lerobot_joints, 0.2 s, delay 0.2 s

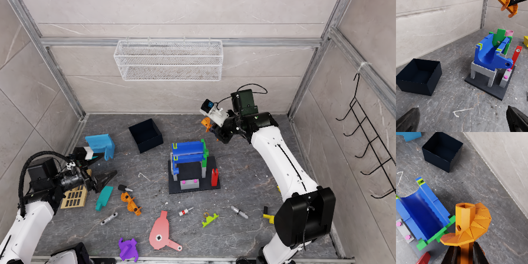R joints 15 94 92 -45 -21 -38, 408 -129 276, 51 52 -69, 82 -54 20, 17. L joints 19 58 32 -9 63 31, 288 247 217, 65 -72 -24, -74 -67 0, 94. Camera -115 -77 873, 65 1 -76, 1 -100 0
{"right_j1.pos": 15.4, "right_j2.pos": 93.8, "right_j3.pos": 91.9, "right_j4.pos": -45.4, "right_j5.pos": -20.9, "right_j6.pos": -37.7, "right_grip.pos": 18, "left_j1.pos": 19.0, "left_j2.pos": 57.6, "left_j3.pos": 31.7, "left_j4.pos": -8.6, "left_j5.pos": 63.0, "left_j6.pos": 31.4, "left_grip.pos": 100}

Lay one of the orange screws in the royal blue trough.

{"right_j1.pos": 25.0, "right_j2.pos": 94.2, "right_j3.pos": 100.3, "right_j4.pos": -55.0, "right_j5.pos": -18.8, "right_j6.pos": -46.4, "right_grip.pos": 0, "left_j1.pos": 19.0, "left_j2.pos": 57.6, "left_j3.pos": 31.7, "left_j4.pos": -8.6, "left_j5.pos": 63.0, "left_j6.pos": 31.4, "left_grip.pos": 100}
